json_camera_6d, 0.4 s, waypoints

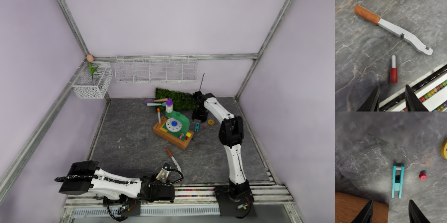R 214 69 988, -4 59 80, 96 24 -13, 48. L -18 377 769, 30 8 95, 87 38 -31, 34. Camera 888, 0 -63 -78
{"right": {"position": [0.214, 0.069, 0.988], "rotation": [0.270, -0.769, 0.580, 0.962, 0.238, -0.132], "gripper": 0.048}, "left": {"position": [-0.018, 0.377, 0.769], "rotation": [0.386, -0.921, -0.044, 0.871, 0.380, -0.313], "gripper": 0.034}}

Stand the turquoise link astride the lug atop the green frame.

{"right": {"position": [0.221, 0.088, 0.994], "rotation": [0.294, -0.721, 0.628, 0.956, 0.227, -0.188], "gripper": 0.048}, "left": {"position": [-0.017, 0.377, 0.768], "rotation": [0.383, -0.922, -0.046, 0.870, 0.377, -0.317], "gripper": 0.034}}
